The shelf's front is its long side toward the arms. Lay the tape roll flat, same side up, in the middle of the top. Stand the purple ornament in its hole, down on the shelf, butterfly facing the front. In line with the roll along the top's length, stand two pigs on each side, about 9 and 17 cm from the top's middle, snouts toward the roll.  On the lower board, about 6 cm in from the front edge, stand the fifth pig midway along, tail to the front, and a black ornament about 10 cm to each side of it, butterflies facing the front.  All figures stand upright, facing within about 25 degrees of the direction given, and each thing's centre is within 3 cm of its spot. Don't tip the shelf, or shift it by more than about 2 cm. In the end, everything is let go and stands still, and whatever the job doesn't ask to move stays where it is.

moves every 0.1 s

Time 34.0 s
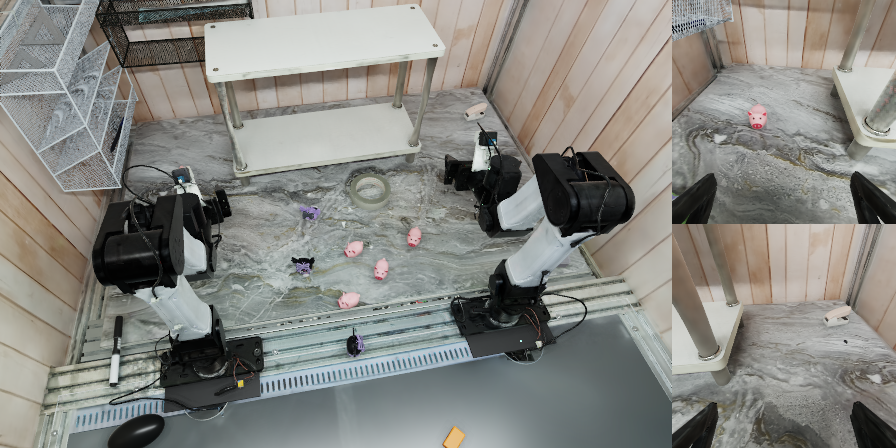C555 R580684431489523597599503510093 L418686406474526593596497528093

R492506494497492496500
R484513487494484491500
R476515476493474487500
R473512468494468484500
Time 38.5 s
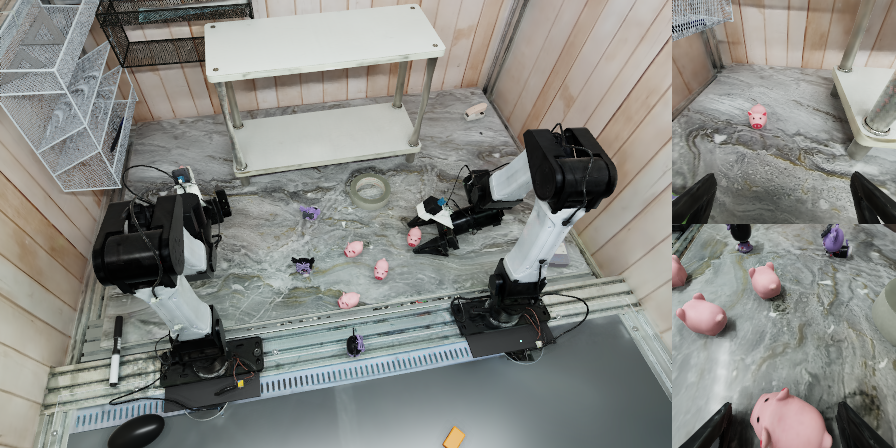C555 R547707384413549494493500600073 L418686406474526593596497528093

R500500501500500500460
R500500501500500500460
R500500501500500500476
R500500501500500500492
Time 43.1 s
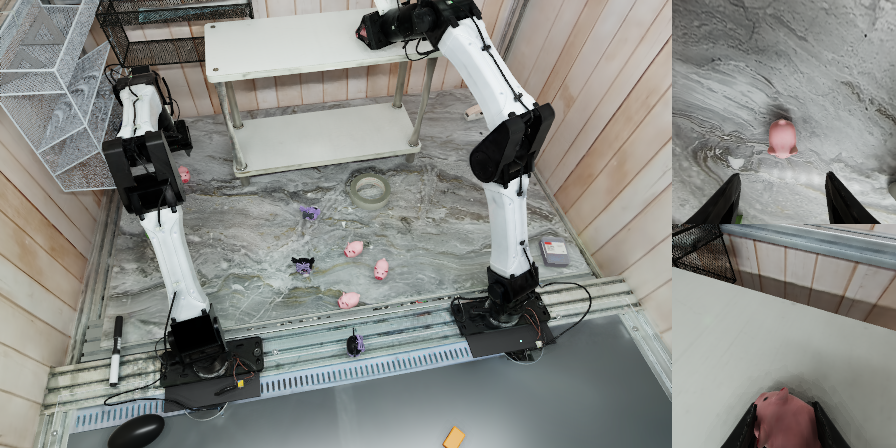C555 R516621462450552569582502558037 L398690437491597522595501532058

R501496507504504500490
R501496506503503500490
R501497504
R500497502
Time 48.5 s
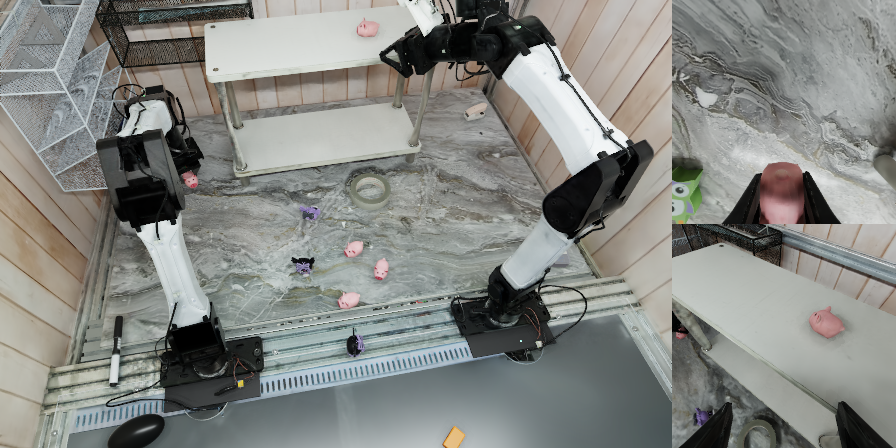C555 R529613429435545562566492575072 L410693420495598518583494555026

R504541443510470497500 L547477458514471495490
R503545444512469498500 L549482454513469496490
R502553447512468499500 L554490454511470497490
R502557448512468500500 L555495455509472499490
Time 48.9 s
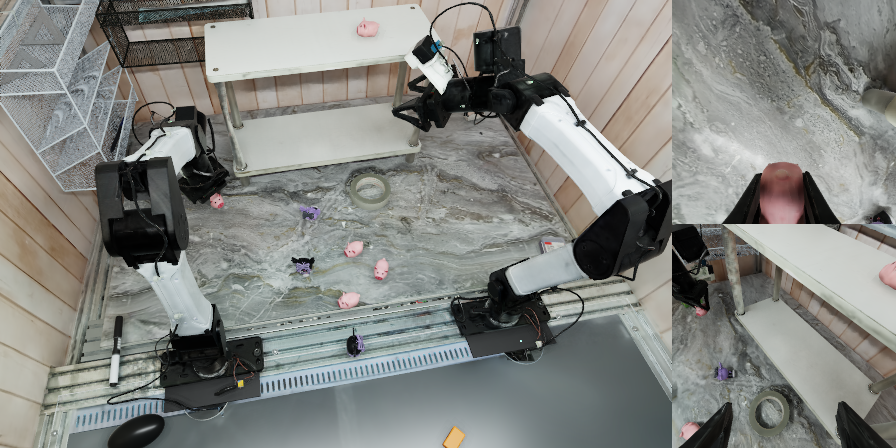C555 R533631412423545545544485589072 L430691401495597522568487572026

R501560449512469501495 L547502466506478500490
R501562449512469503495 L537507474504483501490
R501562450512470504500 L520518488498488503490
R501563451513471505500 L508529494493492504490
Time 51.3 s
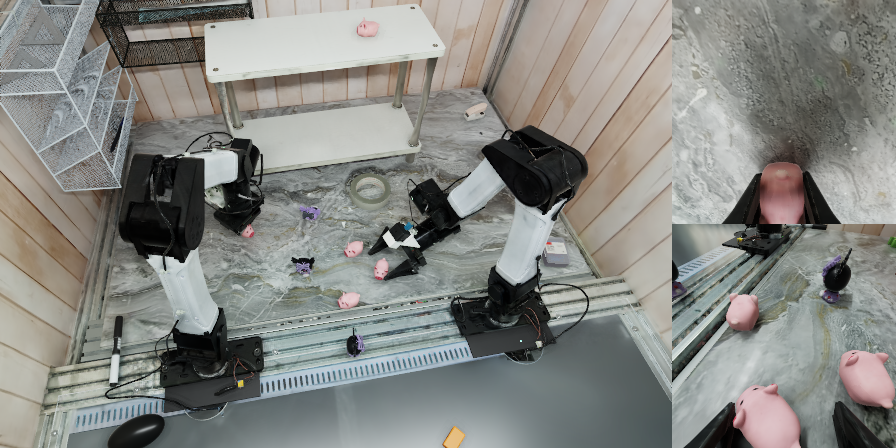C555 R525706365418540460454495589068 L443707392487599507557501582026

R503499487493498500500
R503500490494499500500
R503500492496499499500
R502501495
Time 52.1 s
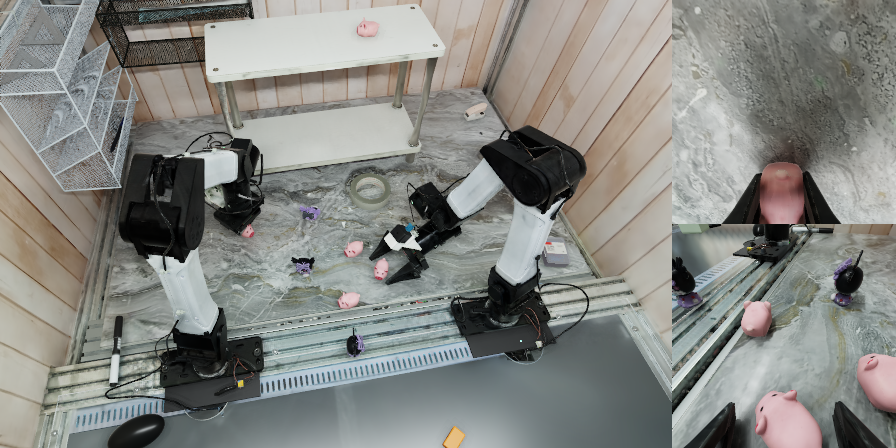C555 R526706362419538456453501588068 L443707392487599507557501582026

hold
hold
R500500501501500500460 L500499500500500500534
R500500501501500500460 L500499500500500500534
R500500501500500500476 L500500499500500500522
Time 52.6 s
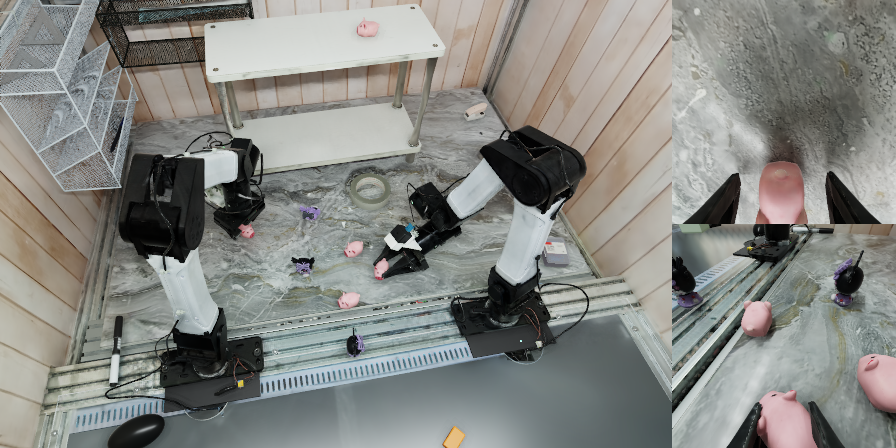C555 R526706362419538456453500588032 L443707392487599508557501582059

R500500501500500500493 L500500499
R500500501500500500493
R500500501500501500493
R500495501502501501482 L501494499502500499500
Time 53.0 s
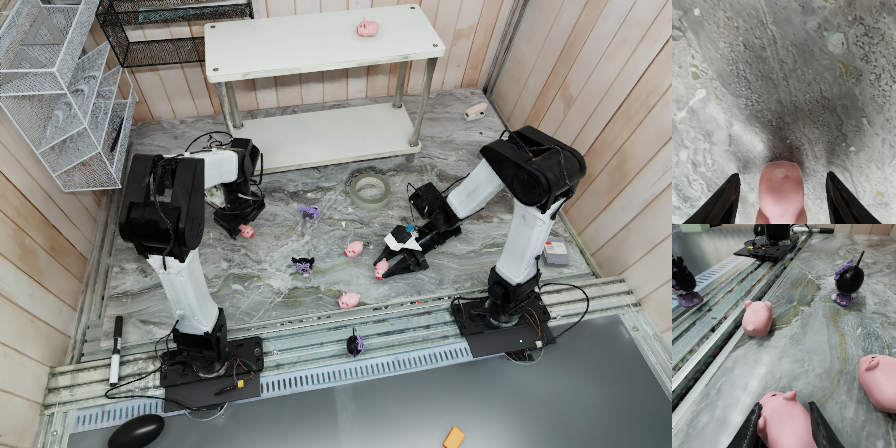C555 R526706362419538456452500588031 L443707392487599508557501582059

R500491501504501503490 L502488498504501499500
R499482502508501505490 L503477498508501498500
R499475503512501507490 L504469496511502498500
R499466504513502508490 L507460496516505496500
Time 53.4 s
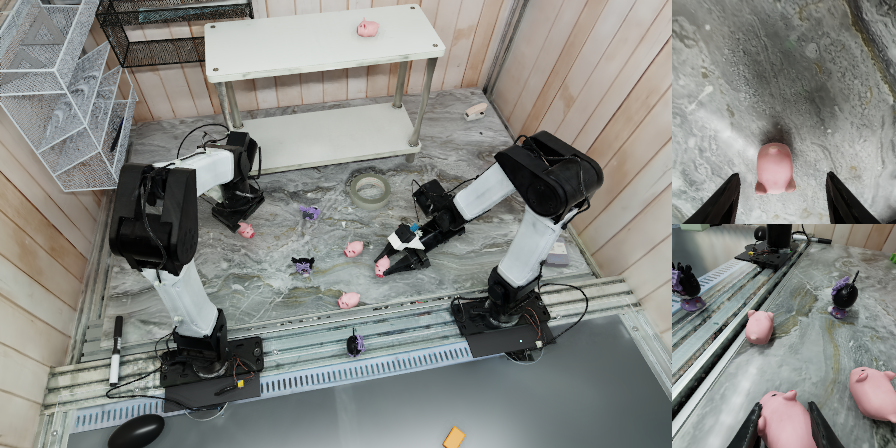C555 R526701361417537459453490588031 L444699393489598518558492581059

R500462504511503508490 L510454497519509495500
R500455515506507505490 L513455497521518495500
R500450525501511503490 L515459497523527496500
R500440540498515502490 L515471494523534498500
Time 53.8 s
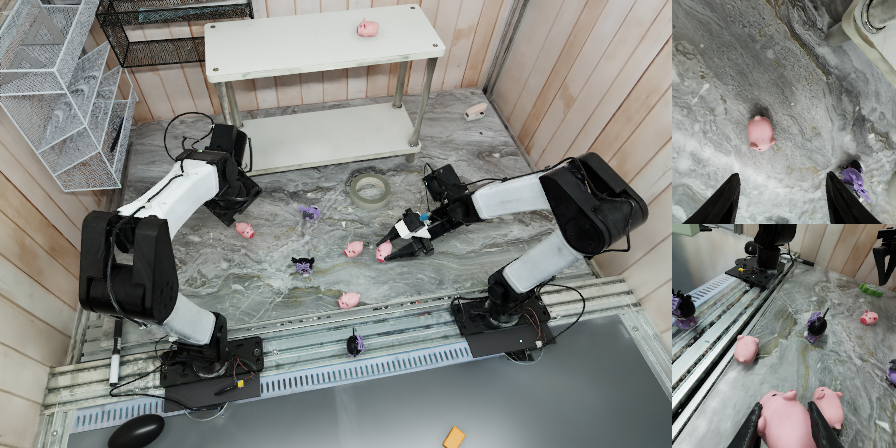C555 R526687365412535468459478588031 L447684391499592540569472567059

R500432551497517502490 L514479492523538500500
R502429555496519500490 L514484492524540502500
R505429553495519499490 L513485493525541503500
R507431552494520498490 L515484492527542503500
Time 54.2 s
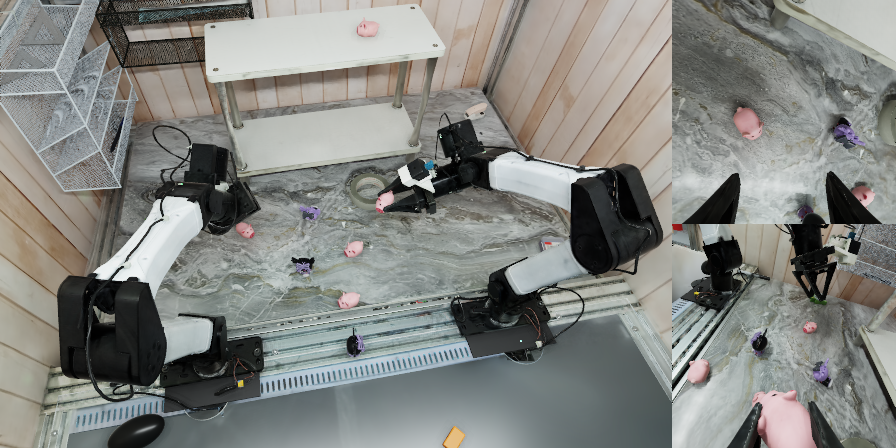C555 R525665382407532483475476594031 L450680385515582555587462532059

R508432554494521498490 L517484491529542504500
R509432556494522498490 L518485490530542504500
R510434557494522498490 L519485489532542505500
R511437560493523498490 L520485489533541505500
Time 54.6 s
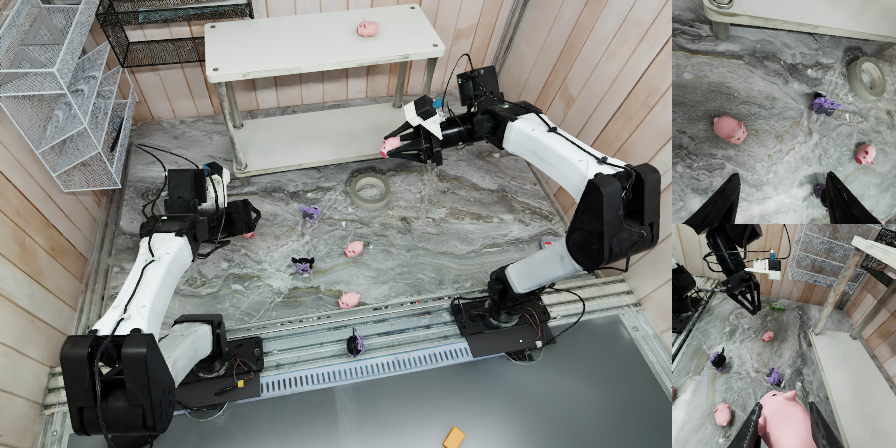C555 R527641399405531500493477597031 L453677380535569564592462490059

R513439561492524498490 L521485487535541506500
R514440564492525499490 L522486486536541506500
R515440566493525500490 L522487484537541506500
R516444570493526501490 L523488482538540505505
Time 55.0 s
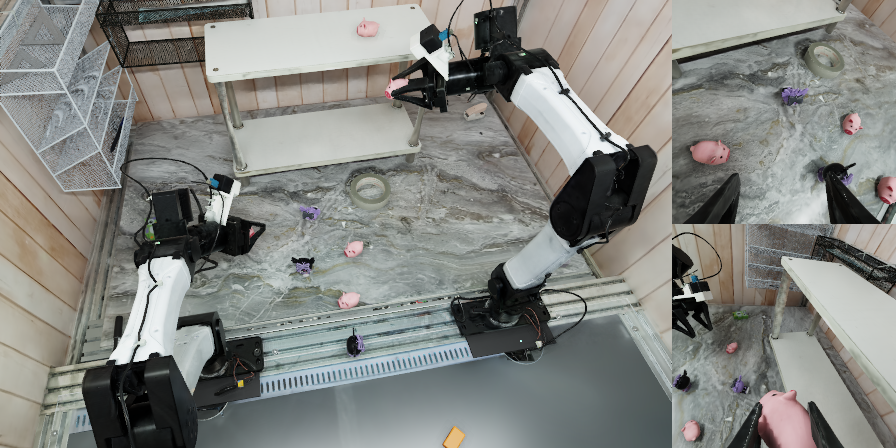C555 R529621418407531519513481597031 L458676374555553565583475451060

R517448574493527502490 L524489481539539505505
R518456580494528503490 L523490481541538505500
R518462584494529504490 L522491483543536506500
R518474587495529505490 L521494486544535507500
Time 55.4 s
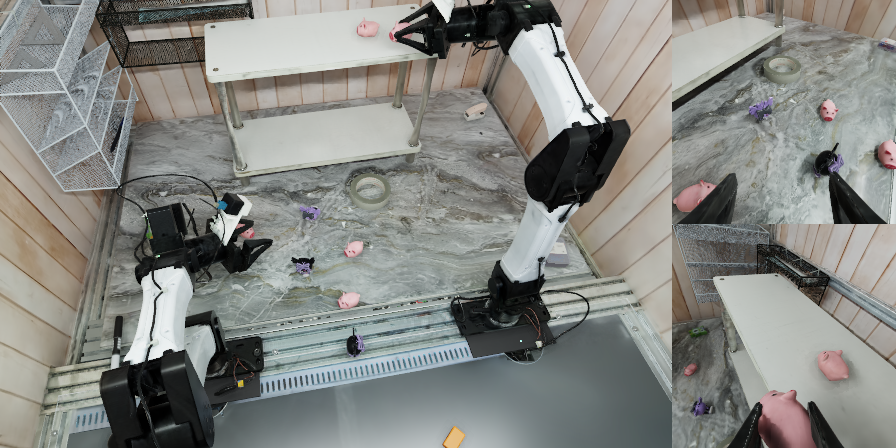C555 R531607441412530538535485593031 L463676369573537558562500422064

R518482588496528505490 L521500488544534508500
R516496574496524505490 L522507491539533507500
R514504561497519504490 L524513492535532506500
R512517538494514502490 L526516492525529502500
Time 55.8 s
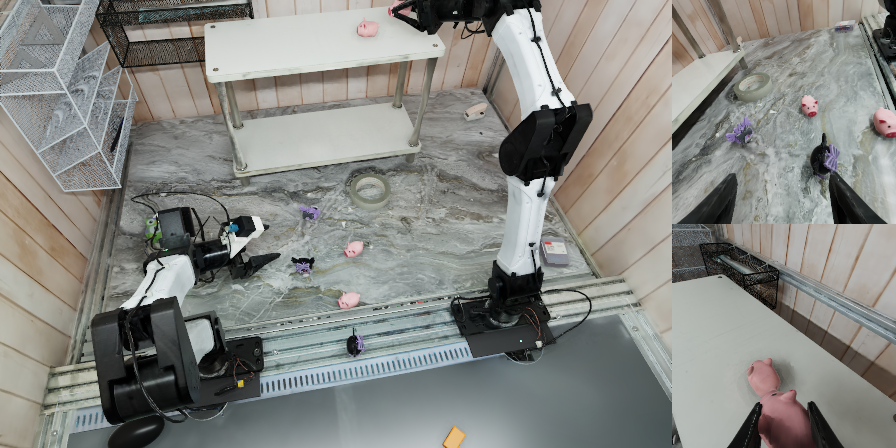C555 R532609462420531551551492586031 L470682367586530542536524410064

R510520526494510500490 L526518492516526499500
R510520516495507500490 L526520494502522496500
R509523513494506499490 L527520498493520494500
R509522513495506499490 L526518501489517494500
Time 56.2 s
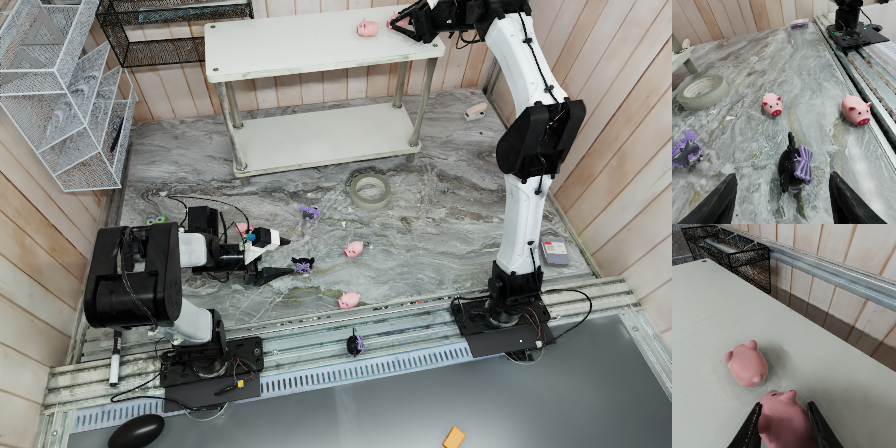C555 R532617464422537549553500585031 L478693364593532518514516402064

R509510511499505500490 L524518501488515494500
R508503511501505500490 L519513498491511494500
R508497511502505501490 L514509498493509494500
R508493510503505501490 L510503497496506494500
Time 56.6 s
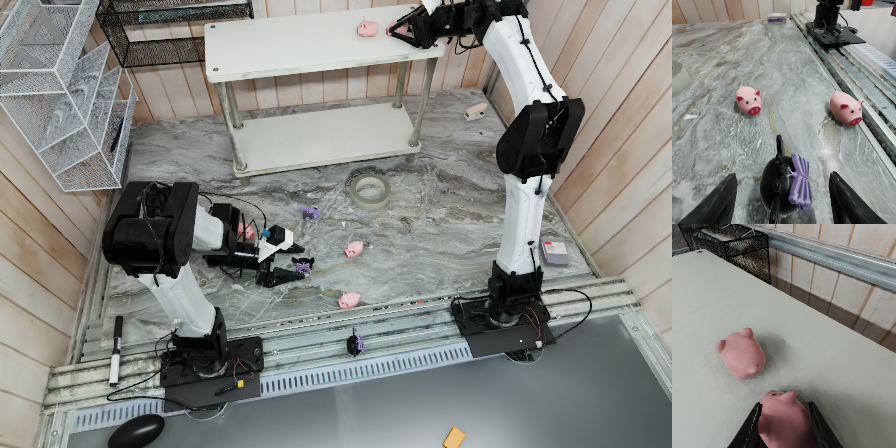C555 R532621464422540548553502585031 L484700364594533504503503400064

R508493510503505501490 L508500498498505494500
R508493510504505500490 L506497496499503494500
R508493510504505500490 L504496497500502494500
R508494510504505500490 L503494498500501494500
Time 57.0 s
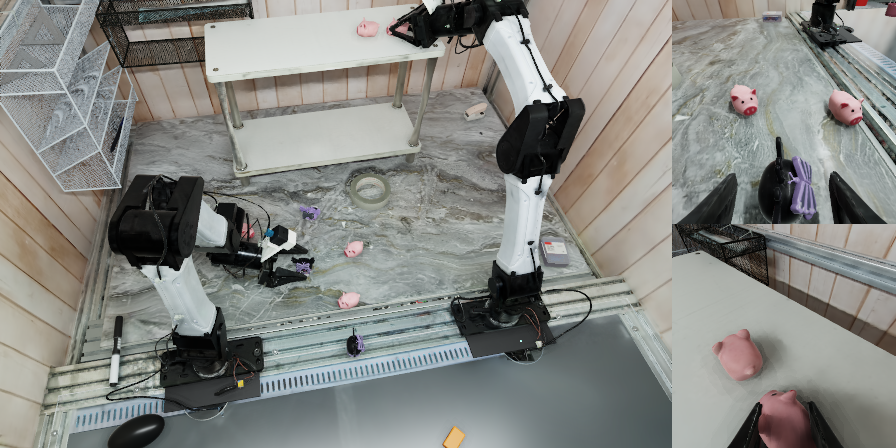C555 R533620465423539550555502584031 L485701364594533501500502400064

R507495508503504500490 L502494498500501494500
R504496505502503500490 L502495497499501494500
R501498502 L502495497499501494500
R498498500 L502495497499501495500
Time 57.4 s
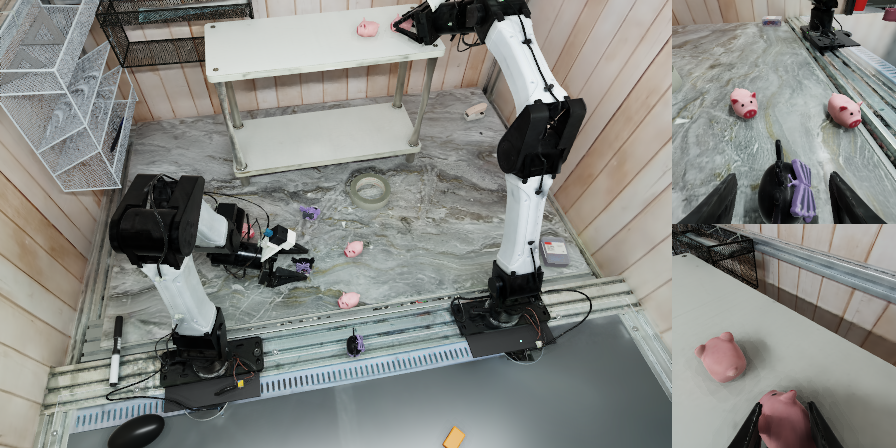C555 R535619467425538554558500581031 L485700364595530500500501400064

R498499498 L501496498500501496500
R497499498 L501498499
R497499498
R498499498
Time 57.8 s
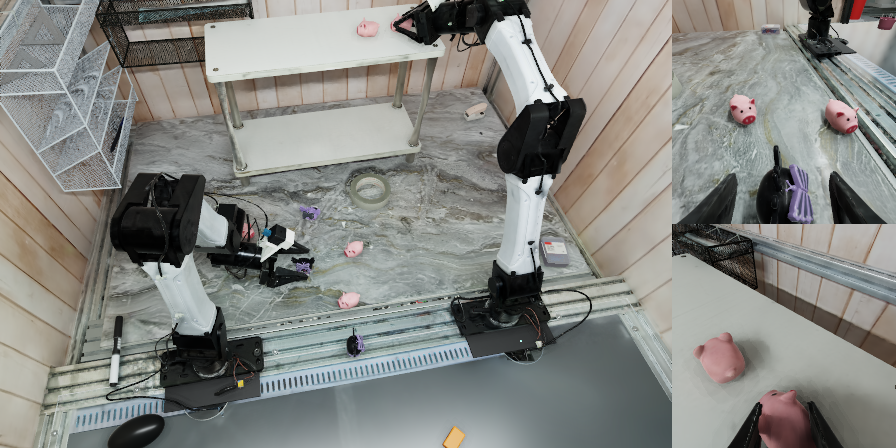C555 R535619467425538554558500581031 L486699364596527500499501400064

R499499498
R499499498
R499499498
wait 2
R500499499500499500537 L499501500500500501464
R500499499500499500537 L499501500500500501464
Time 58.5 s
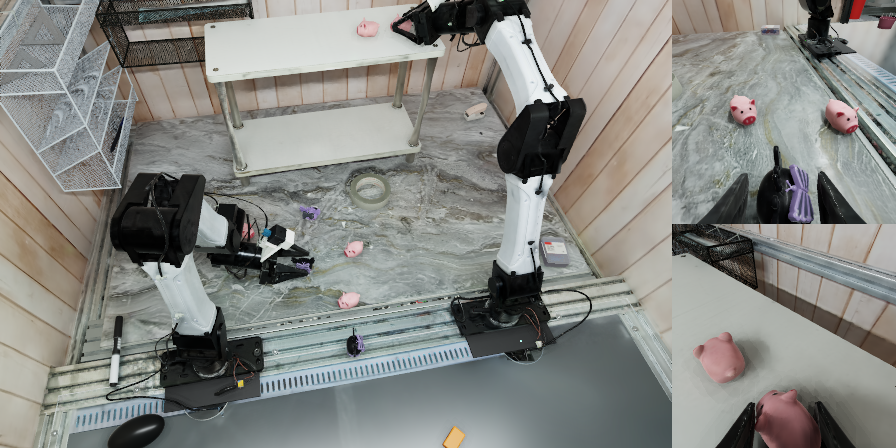C555 R535619467425538554558500581053 L486699364596527500499502400040

R500499499500499500525 L500501499500500501481
R499499498 L500501499499500501494
L500501499499500501494
L499501500499499501494
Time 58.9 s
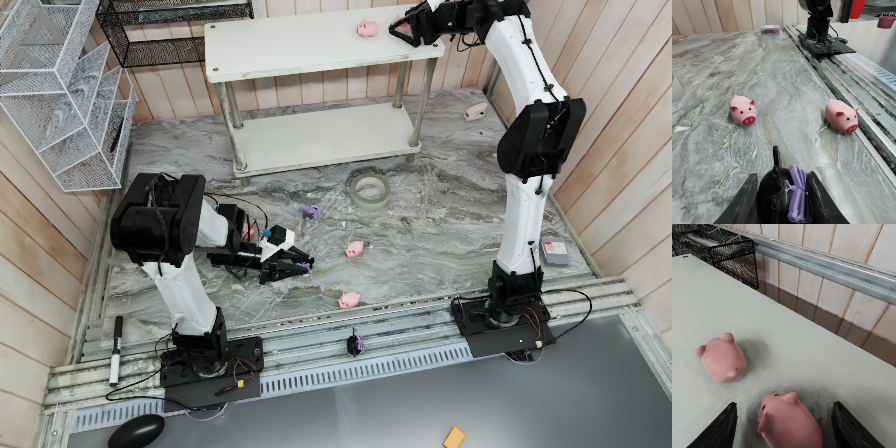C555 R535619467424538553558500582066 L486699364596527500499502400034

R504496497 L499496500502499501482
R508492495501501500500 L499492500504500500490
R514485491502502501500 L500483500509500500490
R520479487504504501500 L500476501514500500490
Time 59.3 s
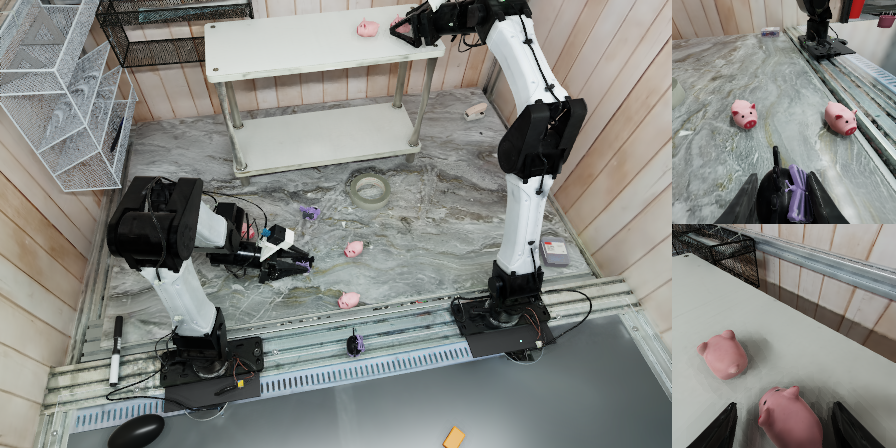C555 R536619466425538553558501581066 L486696364596527501499507400033

R530472479505506501500 L501468502518500499490
R536466474506507501500 L501465504520499499490
R536466474507508500500 L504467512516499499490
R535471476506508500500 L507470521511500499490
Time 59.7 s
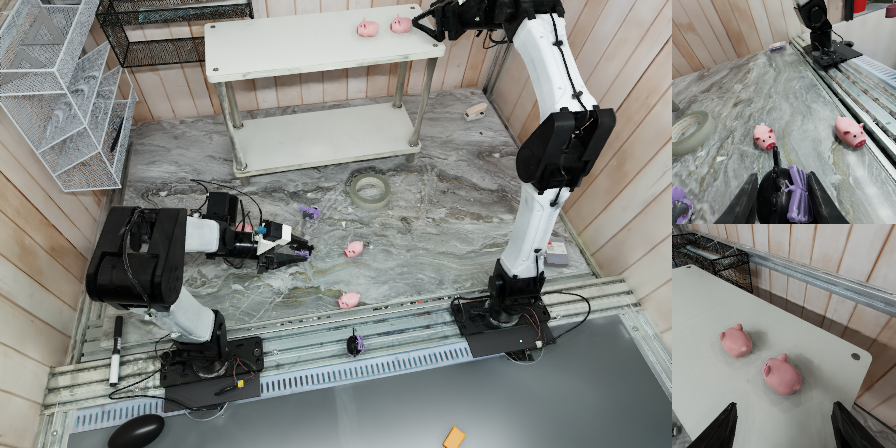C555 R547610459428535560564498577066 L486686365597525506499525403033

R526483481504506500500 L516473540505502499490
R519491488502505500500 L523471557502503498490
R511498495501503500500 L530473569498503497490
R506500499 L532475572496503496490
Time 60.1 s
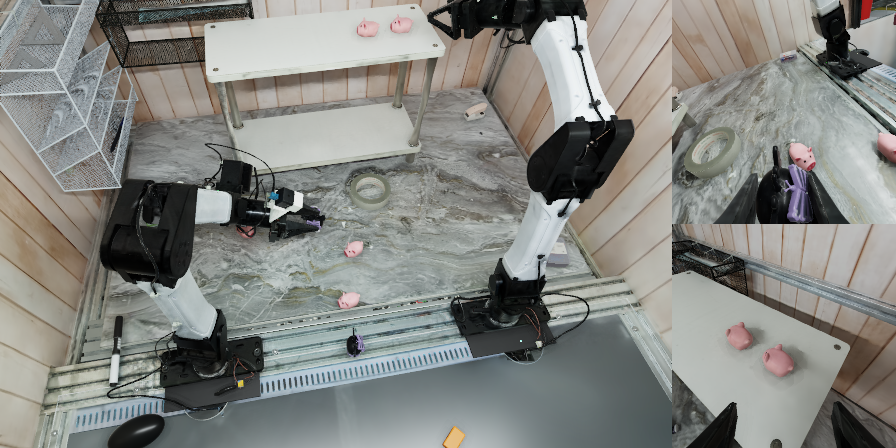C555 R552606455431534564567497574066 L493679382597523502496525403033

R504500500 L533477574494502496490
R503499500 L534477575494501496490
R503498500 L533477574493501495490
R503498500 L533478573492501494490
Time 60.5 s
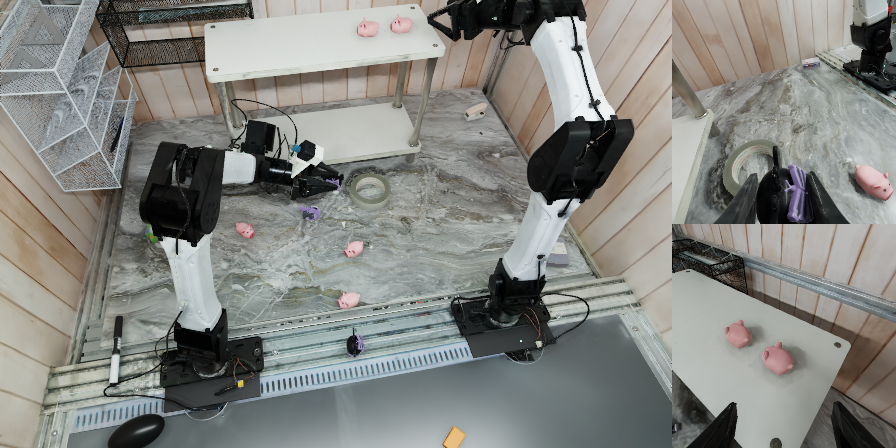C555 R552607455431534564567497574066 L504674407598520499495519402033

R503497499 L529484573492500494490
R503496499 L527489572492500495490
R502497499 L525495572492495498490
L525498572491490501490
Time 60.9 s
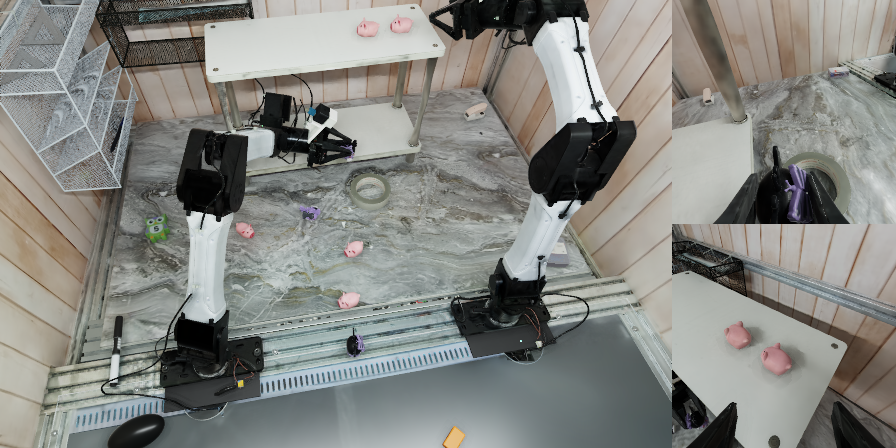C555 R553606454431533565567496574066 L512674432599516500498511401033

L527493568492484504490
R500502502 L529487567494479507490
R500502501 L526485553497481506490
R500502501 L522487541499483504490
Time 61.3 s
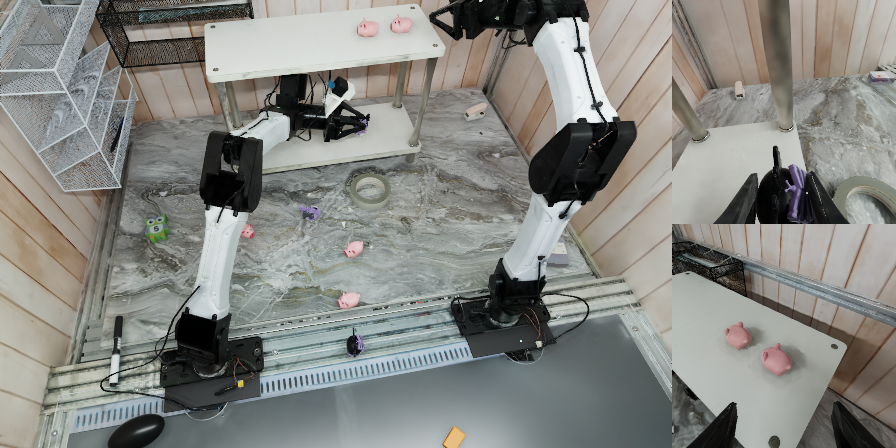C555 R553606454431533565567495574066 L520670450597521513511508401033

R500502501 L513508526498489503490
R500502501 L507526519496492503490
R500502501 L503534514495495503490
L502532512496496502490
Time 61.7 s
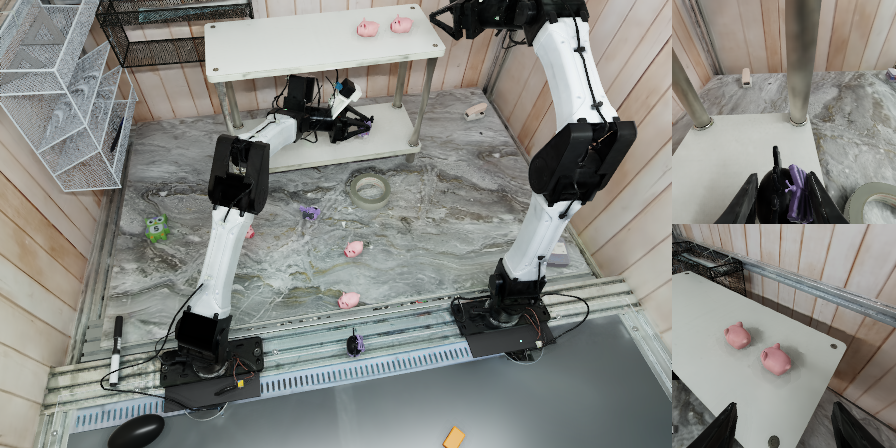C555 R553606454431533565568495574066 L522678453595526517517502401033

L502519510499497501490
L502507509502497500490
L502498509504498500490
L502495509504498500490
